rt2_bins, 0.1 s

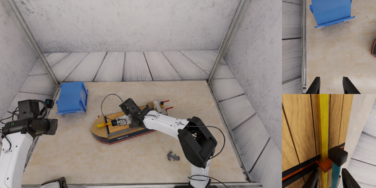R 366 -5 114, 62 17 -77, 73 24 64, 41. L 261 372 202, 53 14 -84, -5 -98 -19, 36. Camera -136 -49 865, 66 -1 -75, -2 -100 -1

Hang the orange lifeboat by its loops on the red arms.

0 123 125 134 128 129 125 139 128 128 128 128 128 128 155
